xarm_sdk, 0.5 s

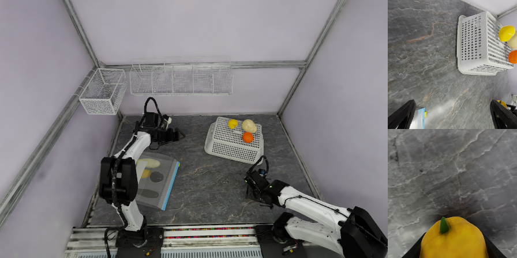R 171 -241 27, 33 -11 -94, -27 -96 1, 63. L 429 156 163, 39 -63 -67, -21 -77 60, 95. Camera -116 78 886, 64 -2 -77, -2 -100 0
right.set_servo_cartesian([171.3, -240.6, 26.8, 179.2, -20.5, -15.6])
right.set_gripper_position(558)
left.set_servo_cartesian([429.1, 156.2, 163.3, 138.3, -25.3, 5.9])
left.set_gripper_position(841)

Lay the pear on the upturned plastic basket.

right.set_servo_cartesian([171.2, -240.7, 87.4, 179.3, -20.6, -15.7])
right.set_gripper_position(519)
left.set_servo_cartesian([429.0, 156.0, 163.6, 138.3, -25.3, 5.9])
left.set_gripper_position(850)
